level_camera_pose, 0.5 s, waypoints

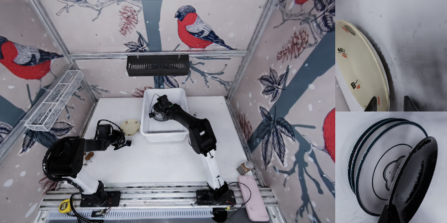R -28 776 631, -12 79 60, -18 -61 77, 4. L -325 854 492, 28 72 63, -28 69 -67, 30. Camera 877, -1 77 64, 100 2 0
R493694408488579560482439577004 L419714373528572563472569433030

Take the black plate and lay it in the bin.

R493698408486579560481438576000 L420713376529571564472570434030
